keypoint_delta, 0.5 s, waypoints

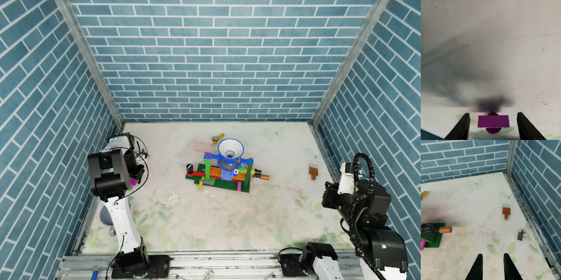R 399 612 317, 16 53 84, 98 0 -19, 23. L -356 880 479, -6 98 -20, 95 -1 -32, 54. Camera 903, 1 77 64, 100 -1 0

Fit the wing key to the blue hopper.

R500500500496500501504500499 L500500500464501512536500487
